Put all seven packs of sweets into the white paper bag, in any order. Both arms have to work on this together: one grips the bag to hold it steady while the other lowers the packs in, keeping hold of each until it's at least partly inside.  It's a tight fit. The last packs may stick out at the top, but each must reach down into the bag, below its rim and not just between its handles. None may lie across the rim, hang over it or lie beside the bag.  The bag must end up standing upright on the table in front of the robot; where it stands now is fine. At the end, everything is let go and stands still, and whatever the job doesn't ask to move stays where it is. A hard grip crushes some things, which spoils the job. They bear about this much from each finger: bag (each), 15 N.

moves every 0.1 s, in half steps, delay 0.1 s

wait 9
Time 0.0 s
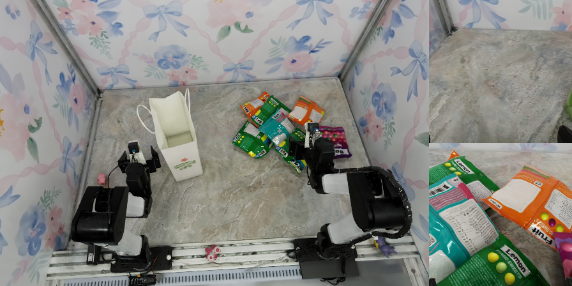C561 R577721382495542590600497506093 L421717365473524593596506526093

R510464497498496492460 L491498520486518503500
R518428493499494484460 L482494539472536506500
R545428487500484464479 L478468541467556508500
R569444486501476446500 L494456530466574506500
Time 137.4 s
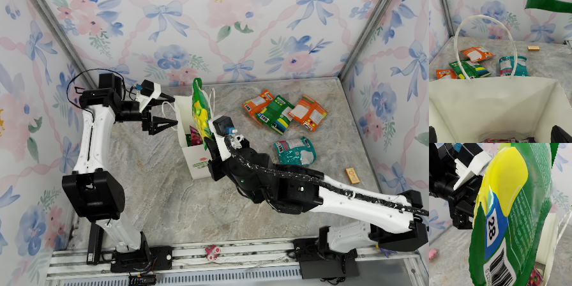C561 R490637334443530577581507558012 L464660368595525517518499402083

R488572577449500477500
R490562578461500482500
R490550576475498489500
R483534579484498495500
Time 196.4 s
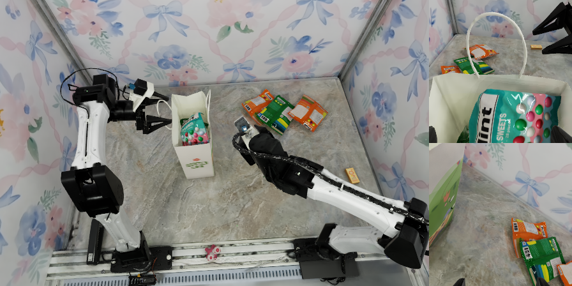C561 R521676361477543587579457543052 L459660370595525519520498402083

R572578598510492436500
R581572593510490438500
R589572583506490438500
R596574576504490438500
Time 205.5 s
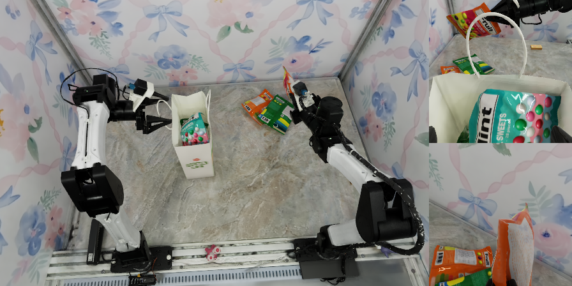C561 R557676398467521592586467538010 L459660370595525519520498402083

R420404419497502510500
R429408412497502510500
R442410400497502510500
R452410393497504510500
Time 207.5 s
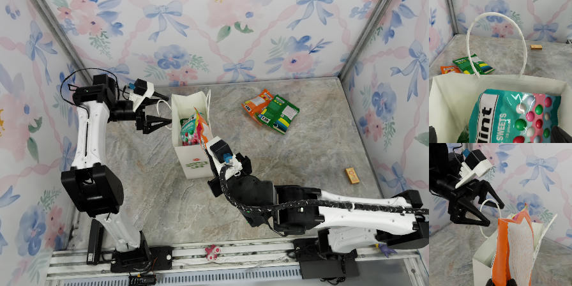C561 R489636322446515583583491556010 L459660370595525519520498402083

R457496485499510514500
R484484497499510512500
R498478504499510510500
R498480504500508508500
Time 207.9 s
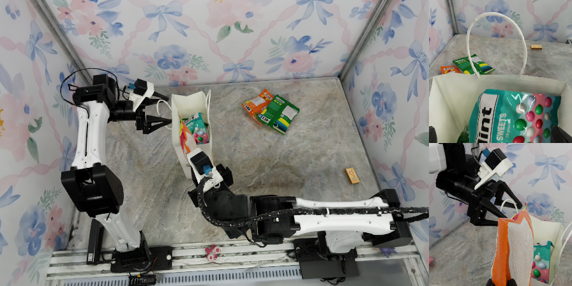C561 R481638319447514583584495554010 L459660370595525519520498402083

R496484502500506506500
R494490502
R492496500
R494502500
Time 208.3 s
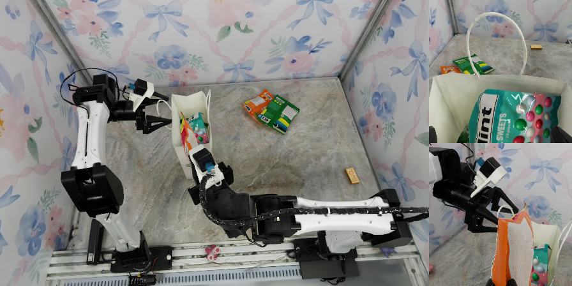C561 R481636320448512585585498552010 L459660370595525519520498402083

R496504500
hold
hold
hold
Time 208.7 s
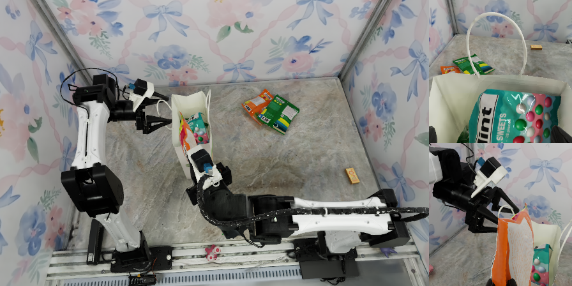C561 R481636319449512585586498552010 L459660370595525519520498402083

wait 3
R498494528496506496500
R499488556490512491500
R498484576487518487500
R503494590483520481500
R503506586481518477500
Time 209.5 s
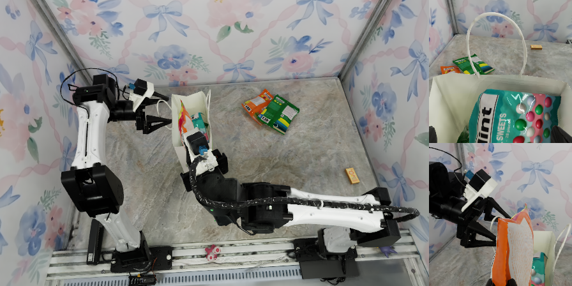C561 R479630327455514588589501545010 L459660370595525519520498402083

R499518580480516473500
R502526564482512473500
R503532552484510473500
R508536529487504475500
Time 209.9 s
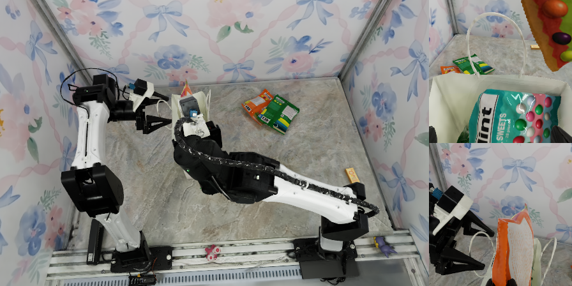C561 R478626341466522591594500535010 L459660370595525519520498402083

R507534512489502481500
R510532503493500484500
R506524502495498490500
R504520502496498492500
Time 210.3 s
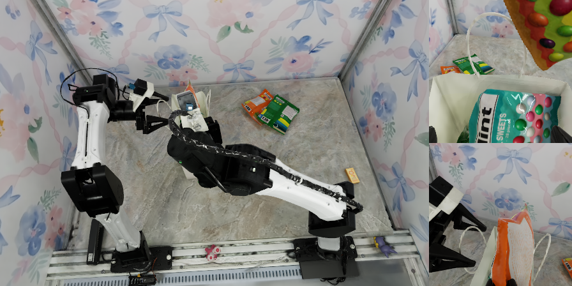C561 R479628343469528591594495534010 L459660370595525519520498402083

R502518504496498492500
R504516504496500494500
R506512504
R504506502
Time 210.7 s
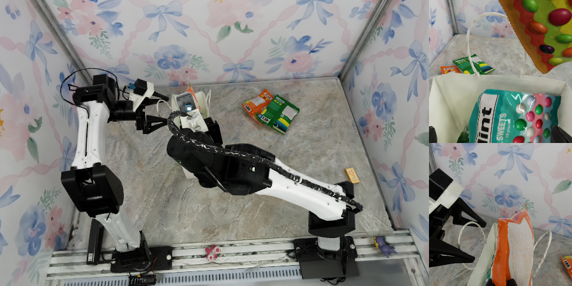C561 R479629343469530590594494535010 L459660370595525519520498402083

R500504500
hold
hold
hold
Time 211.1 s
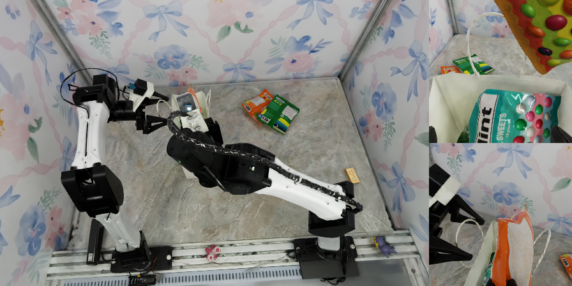C561 R479630343469531590594493534010 L459660370595525519520498402083

R501508514500500498500
R504520530
R506528542500500496500
R509516545500500500500
R512486533504498506500
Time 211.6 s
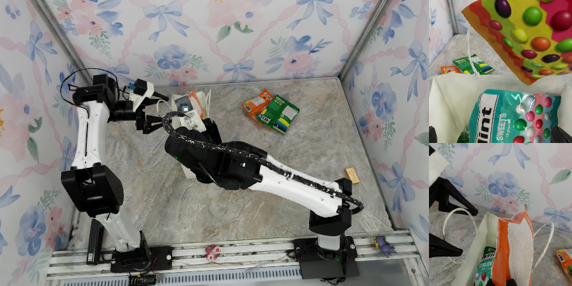C561 R479639349473535590593487533010 L459660370595525519520498402083

R511470523505496510500
R510466509505496510500
R508464500505496510500
R508462496505496510500
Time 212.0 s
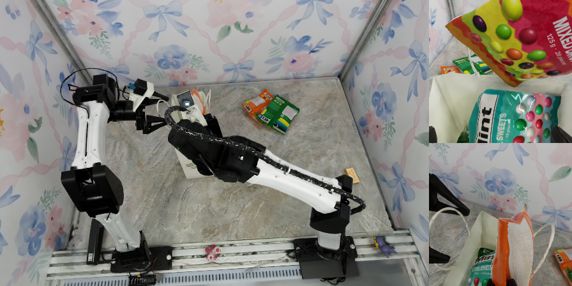C561 R479642353474536589593487533010 L459660370595525519520498402083

R508462496505496510500
R510462497505498510500
R510462497505498510500
R510466497506500508500
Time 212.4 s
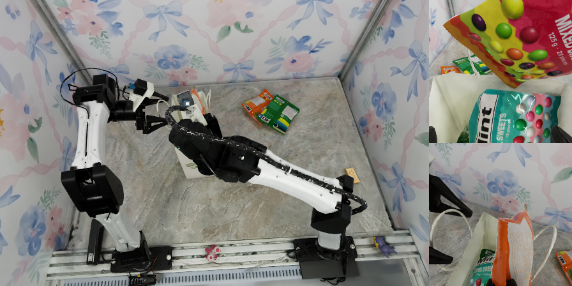C561 R479641353472535589593488534010 L459660370595525519520498402083

R508478498504500506500
R502492500
R498504502
R496510502
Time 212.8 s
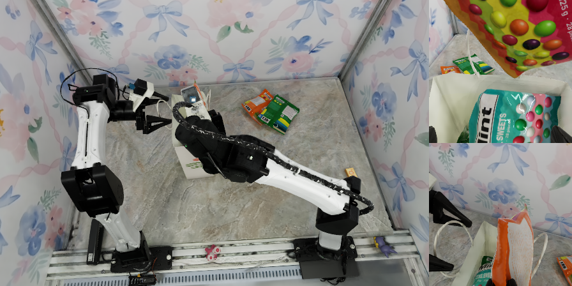C561 R481636352470532590594491534010 L459660370595525519520498402083

R496510502
R496510502
R496508502
R498506502
R498506502
R498506502
R498506502
R498506502
R498506502
R498506502
R498506502
R498506502
R498506502
R498506500
R494516504500500492500
R494524506501500488500
R494532506501500488500
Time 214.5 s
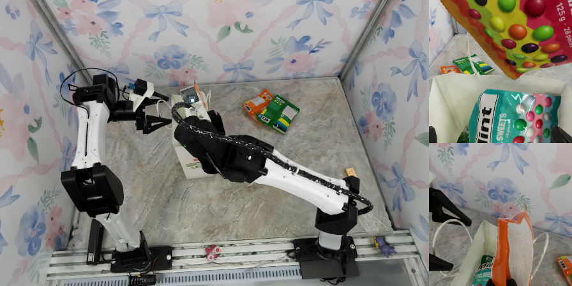C561 R480637353471533590593490534010 L459660370595525519520498402083

R498536504501500490500
R500532504
R504520502
R508500500506500508500
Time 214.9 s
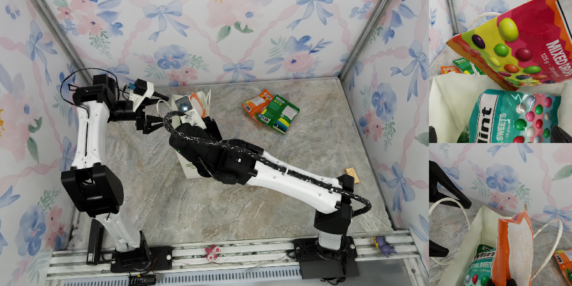C561 R479647354474537589592482535010 L459660370595525519520498402083

R512484497505500512500
R512476493503498512500
R510472493501498510500
R508470492502498508500
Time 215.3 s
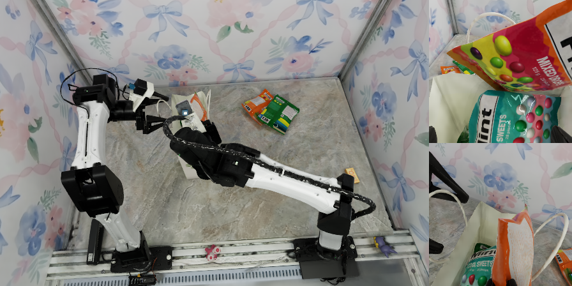C561 R479650354475535590592481533010 L459660370595525519520498402083

R508470492502498508500
R508470492502498508500
R508470492502498508500
R508470492502498508500
R508472492502498508500
R508474494502498508500
R506482496502500506500
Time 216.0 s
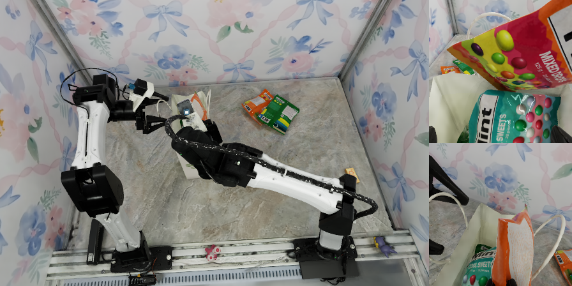C561 R480648354473535590592483534010 L459660370595524519520498402083

R502492498
R498504500
R496506500
R496506500
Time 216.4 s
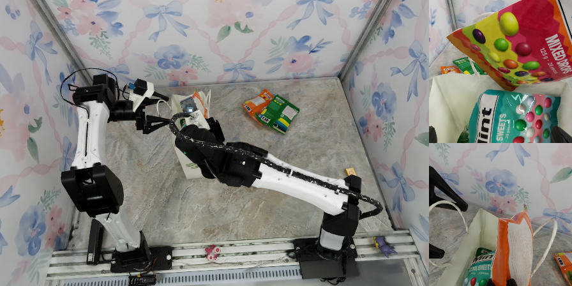C561 R481646353472533590593486534010 L459660370595524519520498402083

R498506502
R498506502
R498506502
R496506502
R498506502
R498506502
R498506502
R498506502
R498506502
R498506502
R498506502
R498500502500500502500
R502492502500500508500
R502486500499500512500
R502486498499498512500
